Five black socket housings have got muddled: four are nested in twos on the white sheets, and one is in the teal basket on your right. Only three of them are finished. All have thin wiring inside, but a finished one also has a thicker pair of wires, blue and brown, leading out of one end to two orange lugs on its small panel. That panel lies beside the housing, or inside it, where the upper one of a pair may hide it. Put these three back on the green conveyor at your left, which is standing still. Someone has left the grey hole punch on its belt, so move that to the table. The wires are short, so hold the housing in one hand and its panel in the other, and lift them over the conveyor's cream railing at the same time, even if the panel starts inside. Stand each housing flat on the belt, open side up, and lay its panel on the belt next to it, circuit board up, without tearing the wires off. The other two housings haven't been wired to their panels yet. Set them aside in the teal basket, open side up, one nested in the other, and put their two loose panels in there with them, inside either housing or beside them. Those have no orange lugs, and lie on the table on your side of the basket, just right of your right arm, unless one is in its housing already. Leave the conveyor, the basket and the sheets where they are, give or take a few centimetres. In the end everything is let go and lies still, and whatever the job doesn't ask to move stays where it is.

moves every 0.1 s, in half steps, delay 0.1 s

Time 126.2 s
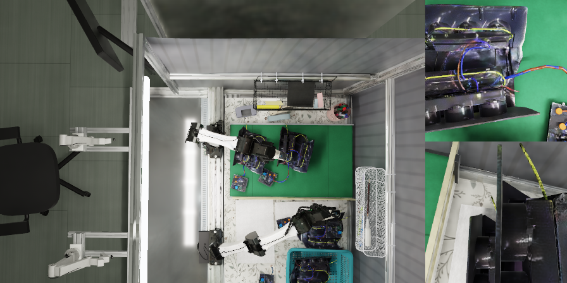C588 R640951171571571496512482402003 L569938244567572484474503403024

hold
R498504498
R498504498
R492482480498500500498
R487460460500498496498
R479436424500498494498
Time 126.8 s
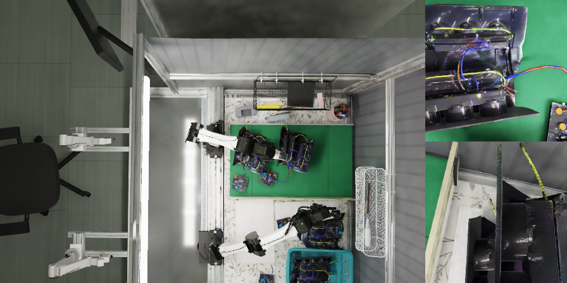C588 R639953169569572494513480403003 L569938244567572484474503403024

R472400393504498490498
R482386416508496484498
R491392428512496482498
R491424440512494486498
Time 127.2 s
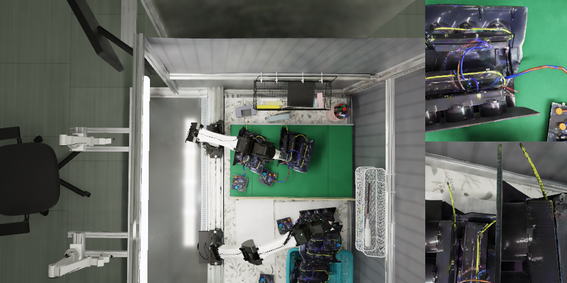C588 R638943152571569490508479403003 L569938244567572484474503403024

R485462440510492496498
R483480460508490500498
R487474448510494498498
R487464442512494494498
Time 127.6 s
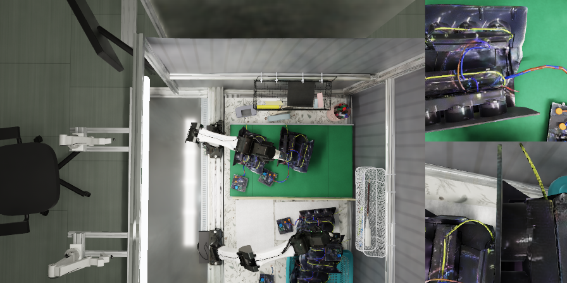C588 R637945142570571490508479403003 L569938244567572484474503403024

R485456434514494492498
R487450450512494490498
R489452450512494490498
R489458450512494490498
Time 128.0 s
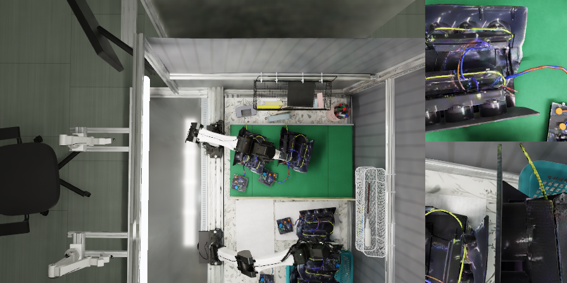C588 R636944128569572489505481402003 L569938244567572484474503403024

R485466440514492492498
R485466458512492492498
R487462450512494490498
R487460450512492488498
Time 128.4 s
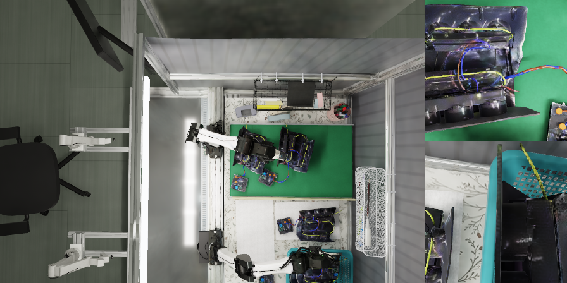C588 R635946117567573489503483402003 L569938244567572484474503403024

R485460446514492488498
R487460462512492488498
R487466466512492486498
R488472478512490486498
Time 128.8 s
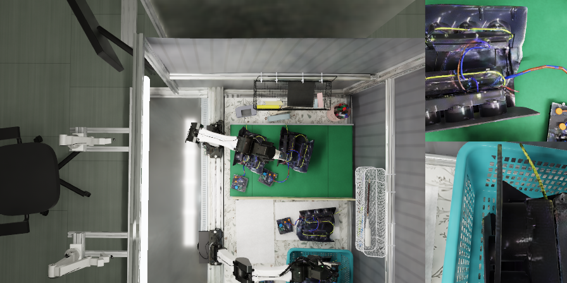C588 R633946105567573489501485401003 L569938244567572484474503403024

R488474484512490486498
R494470492510490486498
R496464492510490484498
R498464502510490484498
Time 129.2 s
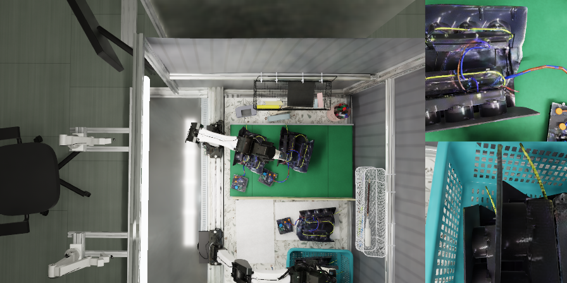C588 R632950101566574491501486401003 L569938244567572484474503403024

R498466512508490484498
R498468518508490484498
R498470520508490484498
R498470520508490484498
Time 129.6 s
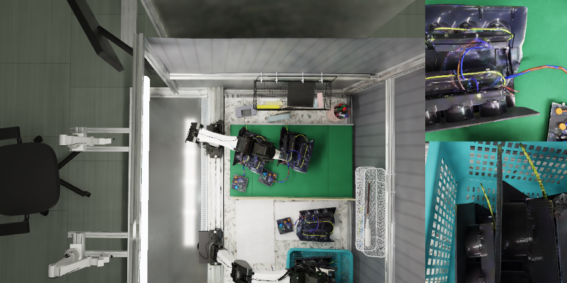C588 R631953100567574491502486401003 L569938244567572484474503403024

R500466518508490484498
R500464518508490486498
R500462520510492488498
R498462518510492488498
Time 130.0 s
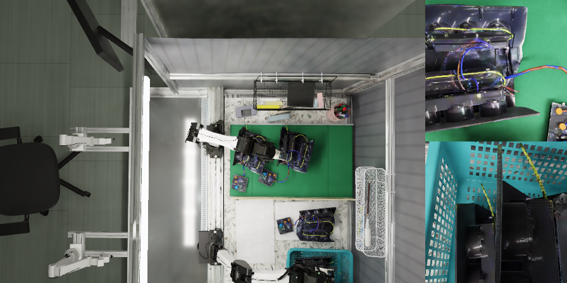C588 R632953100568573491502486401003 L569938244567572484474503403024

R498462518510492488498
R498462518510492488498
R498466518508492488498
R500472512506496490498
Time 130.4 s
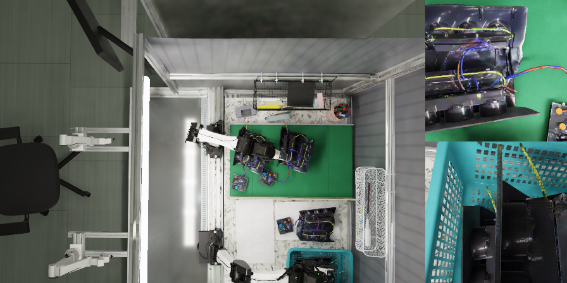C588 R631950101570571495504488401003 L569938244567572484474503403024

R502484506504498494498
R504496502
R502504500
R500506498
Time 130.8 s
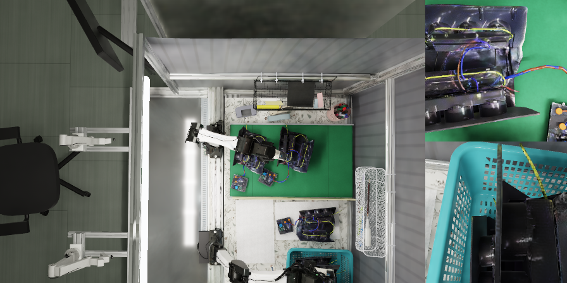C588 R631947103572569497505490401003 L569938244567572484474503403024

R500506498
R500506496
R500504498
R500504498
R500504498
R500504500
R500504498
R504524502
R504538504498498502498
R506544504
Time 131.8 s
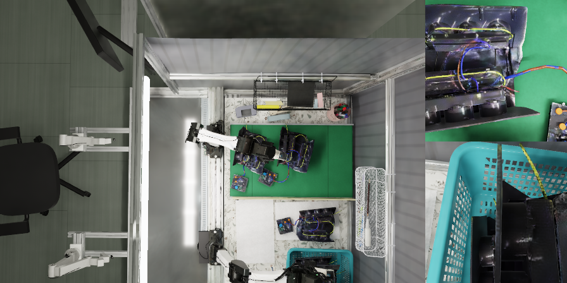C588 R631949102572569497505490401003 L569938244567572484474503403024

R506544506
R510536508496498498498
R510534508
R510534506
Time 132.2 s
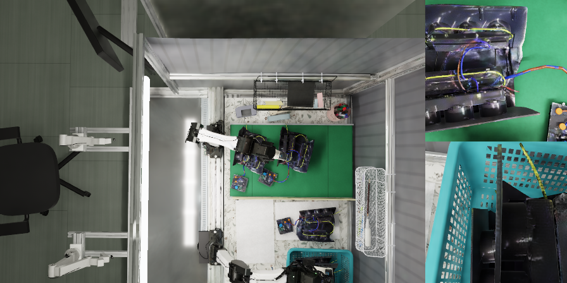C588 R631954102572570497505490401003 L569938244567572484474503403024

R508530504
R510520504
R508522504
R508524506
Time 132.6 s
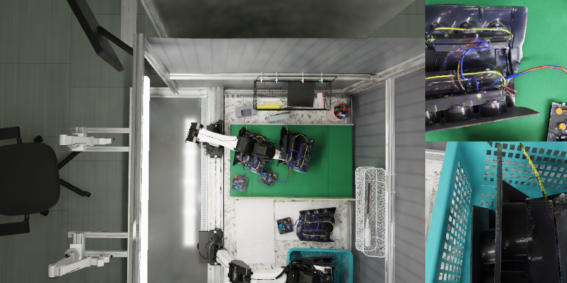C588 R631956102572569497505490401003 L569938244567572484474503403024

R506522506494498502521
R504520506496498502521
R502518508496498504515
R492526506498498510500
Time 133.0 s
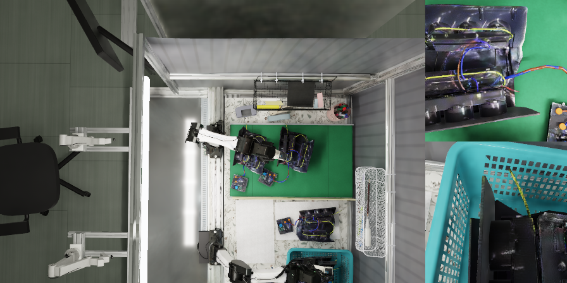C588 R634953103576564495505487401022 L569938244567572484474503403024

R486534506500498516500
R486534506500500516500
R486534506500500516500
R486536508502500516500
R486536504502500516500
R486536504502500516500
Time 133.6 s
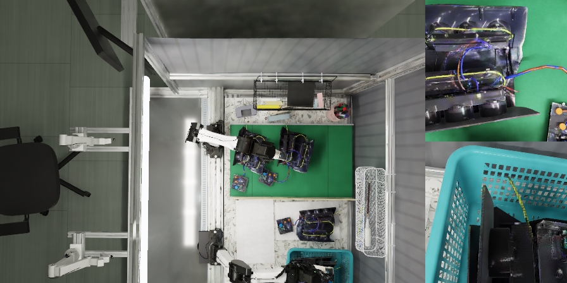C588 R634953103576564495505487401023 L569938244567572484474503403024

R486536504500500516500
R488536504500500514500
R490536504502500512500
R492532504502498510500
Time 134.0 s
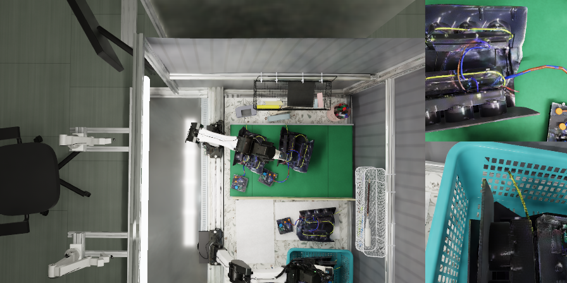C588 R633955103574568495505487401023 L569938244567572484474503403024

R496524504502498506500
R498514504
R498506504
R498504504
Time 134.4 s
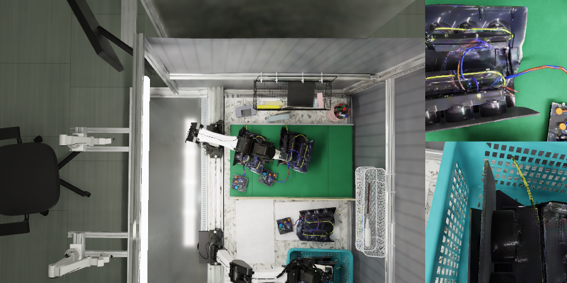C588 R632957103572569495505487401023 L569938244567572484474503403024

R498506502
R500504502
hold
R502496502
R502496502
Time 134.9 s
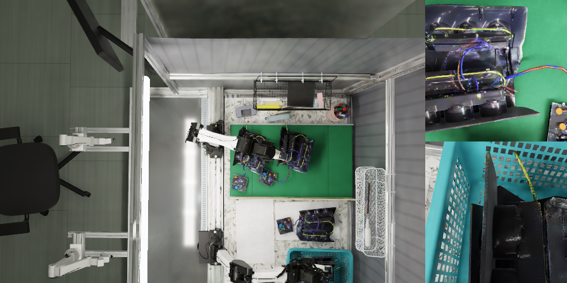C588 R632958103572570495506487401023 L569938244567572484474503403024

R502496502
R502496500
R502496500
hold
hold
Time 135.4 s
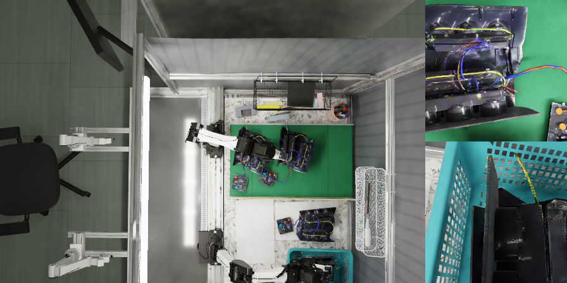C588 R632958103572569495506487401023 L569938244567572484474503403024

hold
R500484502 L510504488498498500500
R500468504 L520508474
R496444508 L535516451494494502500
R496420512 L549520437492490502500
R494422512 L549514447492488500500
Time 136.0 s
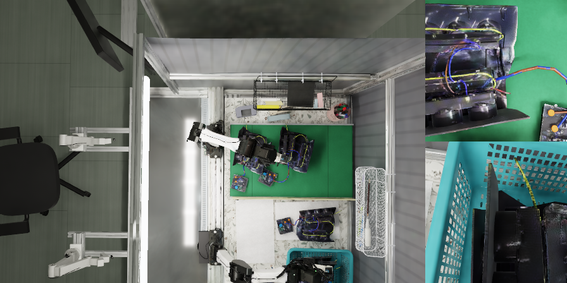C588 R633953104572569496506487401023 L572941237564574482473501404024

R478438518500500504511 L549510445492484498500
R464456523502502508511 L549508441490482496500
R455460529502500510506 L553512429490482496500
R460454523 L545512449492484496500
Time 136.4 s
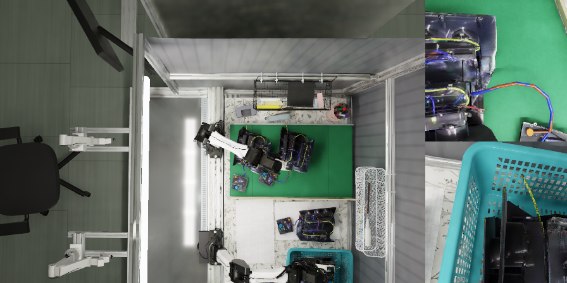C588 R631949108570572498509489401033 L578945227564575482476497403024

R453462527502502502521 L545512449492482494510
R443478533502502504521 L545512445490482494510
R431500543502500508511 L549516429490482494506
R445506533502502508500 L541514447492486496500
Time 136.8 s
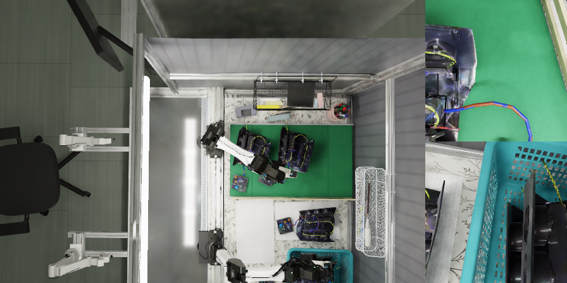C588 R624948115568573501512490401054 L583948217564575483481494402034

R445516527502502510513 L539516451492484496500
R443520527502502508513 L539514449490484494500
R431528533502500510507 L541520433490484494500
R447512529 L535520445492486496500
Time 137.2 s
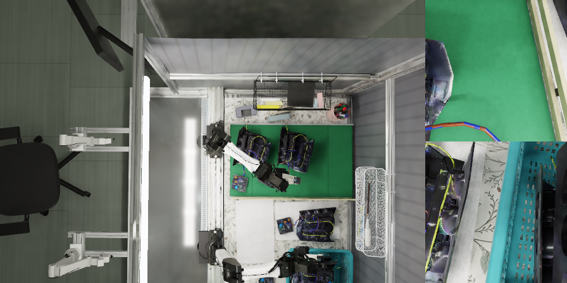C588 R615956121562579504515493401066 L588951208565574484485491401034

R452508525502502502500 L535522449492484496505
R450514525504502502500 L537520447492484494505
R439524529504500504500 L539524435492484494500
R452516523 L531524447494486494500
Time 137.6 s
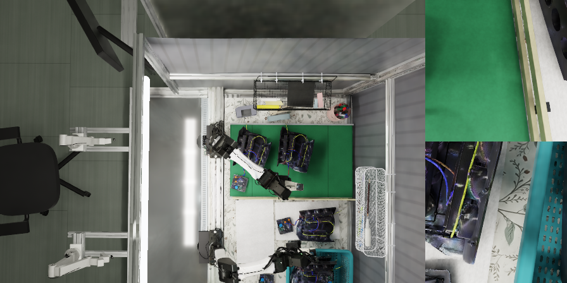C588 R604963127557582507519496402067 L593956197566573484490487401039

R454514523504502502500 L531528449494486496500
R452516525504502502500 L533526449492484494500
R443526531504500504500 L537528437492484494500
R452518525 L529528449494486494500
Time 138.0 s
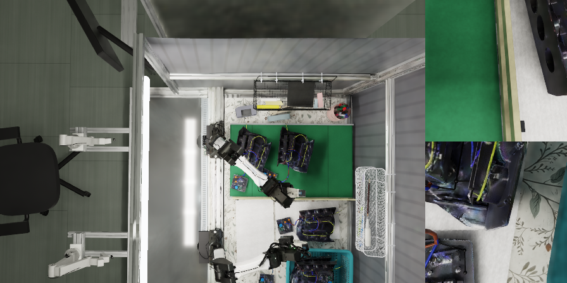C588 R595970133552585510521498402067 L597960188568572484494484401039

R454520523504500502500 L527532451494486496500
R456518521504500502500 L527532453494486494500
R452522521504500502500 L529530451492486494500
R458518521504500502500 L523532456494488496500
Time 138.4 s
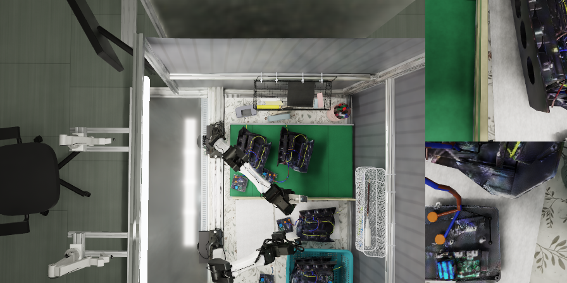C588 R588975136549586512524500403067 L600964181569570485498481402039

R472506515 L517524470496488496500
R480500510504502500500 L518520476498488496500
R482498508 L514520480498490496500
R480500506 L514522480498492496500
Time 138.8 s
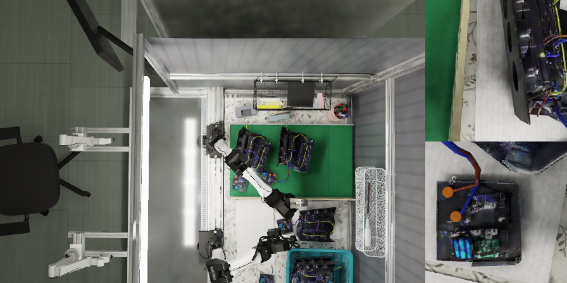C588 R584979139547587514524502403067 L602966176571569485501478402039

R480502506 L510526484500492498500
R484500504502502500500 L510524486500492498500
R486498504 L510520486500492498500
R486496502 L508520486500494498500
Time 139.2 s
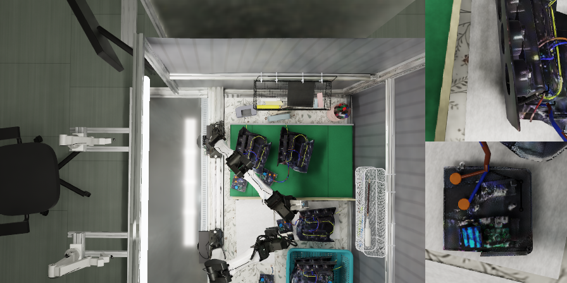C588 R582980140547587514525503403067 L603967174571569485502477403039

R484498504502502500500 L508522486502494498500
R488494502 L506520490502494498500
R494492500 L506520494
R496490498 L504516498
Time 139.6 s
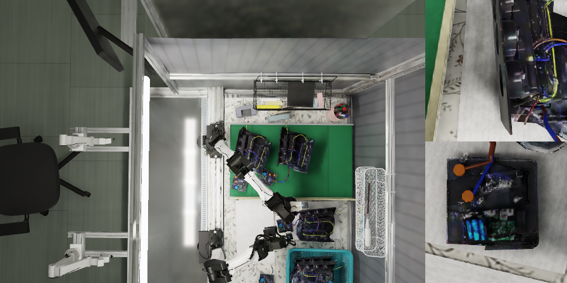C588 R580982140546588515525503403067 L603968172571568485503476403039

R496490498 L506516498
R496490498 L504516498
R496490498 L504516498
R496490498 L502514500
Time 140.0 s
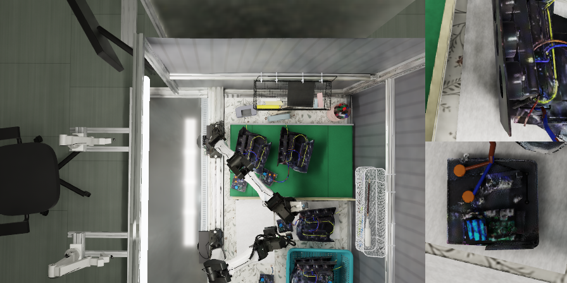C588 R580981140547587515524503403067 L604969172572568486504476403039

R496496498 L502508500
R496500498
R494504500
R496504500
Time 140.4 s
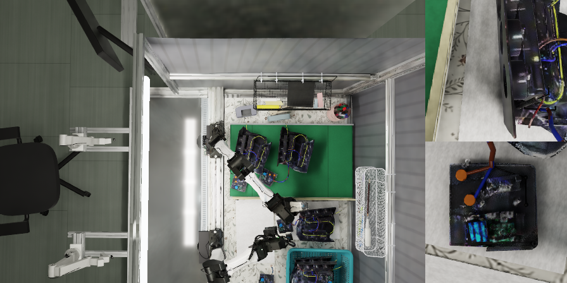C588 R580980140547587515524504403067 L604970172572568488505477403039

R496502500
hold
hold
hold
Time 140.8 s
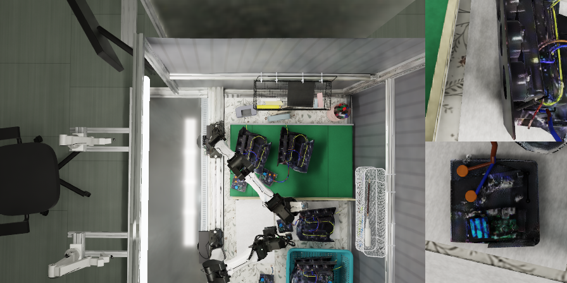C588 R579980140546587515524504403067 L604970172572568488505477403039

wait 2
R522510506498498500500
R542522511496494500500
R560540517494492500500
R570542521496492496500
R568534519498492492500
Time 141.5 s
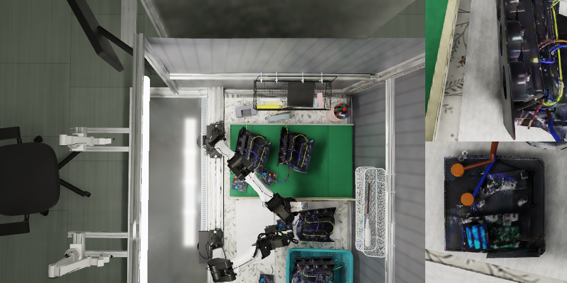C588 R583988142542590514525503403067 L604970172572568488505477403039

R554526515498492490500
R544522511500494488500
R534520507500494490500
R528520505500496492500
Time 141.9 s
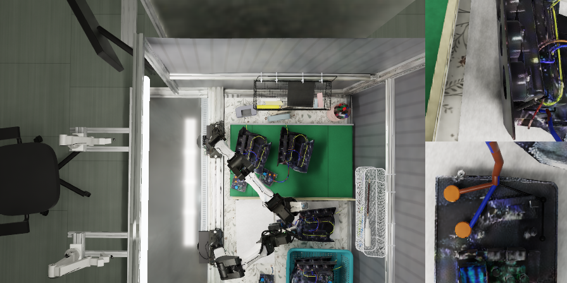C588 R589992143544589514527502404067 L604970172572568488505477403039

R518526504500496496500
R512528502
R508530500
R506526500
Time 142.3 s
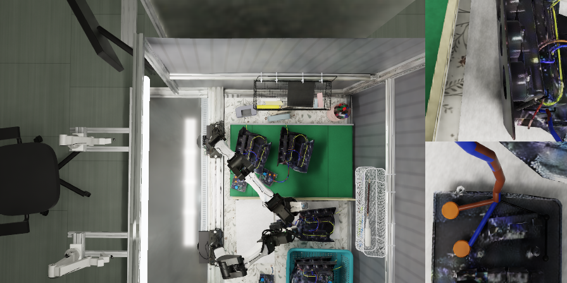C588 R590995144545588514527502404067 L604970172572568488505477403039

R506526500
R506526500
R506522502
R504518502
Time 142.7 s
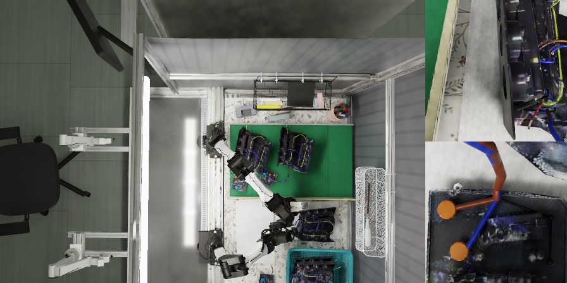C588 R590996144545588514527502404067 L604970172572568488505477403039

R506514502
R504514500
R504514500
R502514500
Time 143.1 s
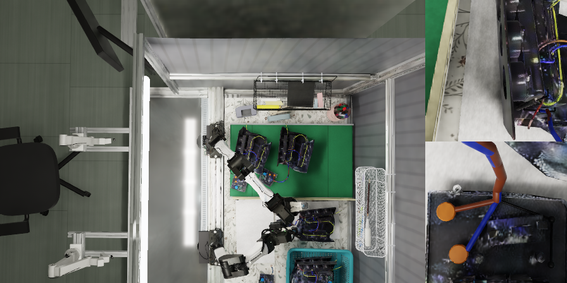C588 R590996144545588515528502404067 L604970172572568488505477403039

R502512500
R502508500
hold
hold
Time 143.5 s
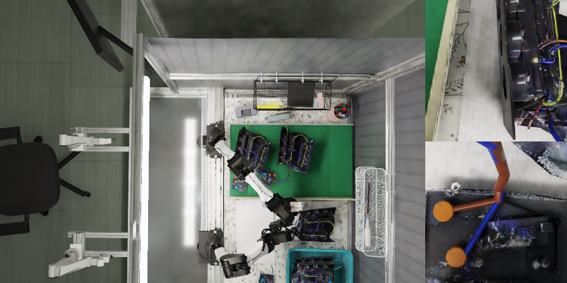C588 R590998144545588514529501404067 L604970172572568488505477403039

hold
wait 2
R498506498
R498512498
R498516498
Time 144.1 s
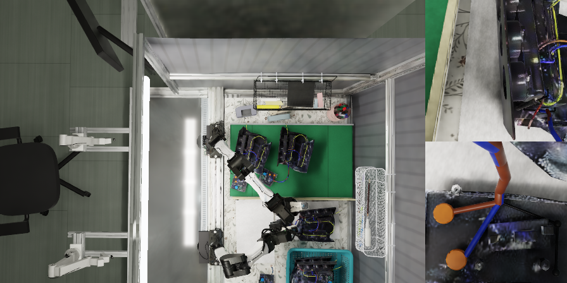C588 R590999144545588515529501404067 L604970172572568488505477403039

R500516500
R500516498498500500460
R500516498498502500460
R496518494496502502460
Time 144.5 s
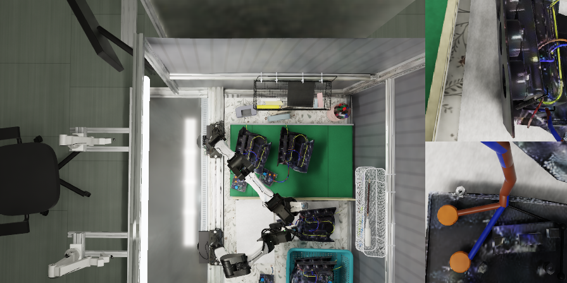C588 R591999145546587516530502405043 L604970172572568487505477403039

R494516496498502504460
R494516496498502504460
R494516496498502504460
R494516496
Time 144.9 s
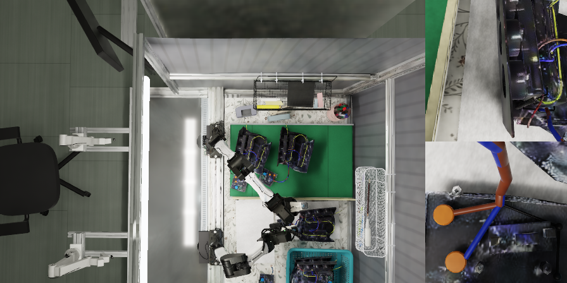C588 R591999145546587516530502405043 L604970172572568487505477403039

R494516496
R496500496
R496484496
R496454496
R494426494
R494426496
R486432486496514494490
R474448476494526492490
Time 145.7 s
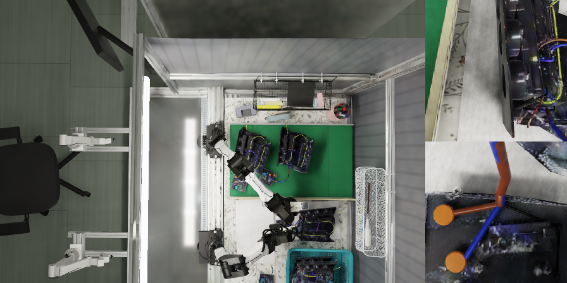C588 R589994144543589514529501404043 L604970172572568487505477403039

R476462476494524492490 L522502492500498504500
R484472484496518494490 L544502483500498508500
R498474490498512494490 L562508481500496514500
R502474494500508494490 L564518491504494518500
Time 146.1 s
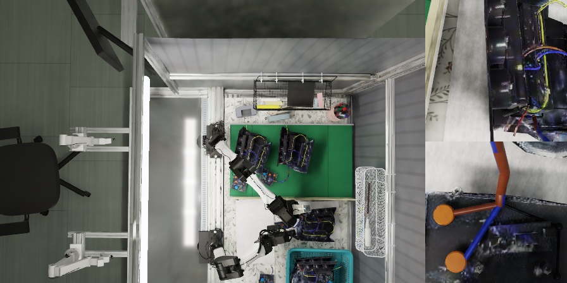C588 R586992141545589508521498402043 L609968166572568485504475403039

R502474498500506494490 L560540507506494520500
R504474498500506494490 L550554515506494522500
R504476500502504494490 L526556520508496520500
R504480500502504496490 L510556516506498516500
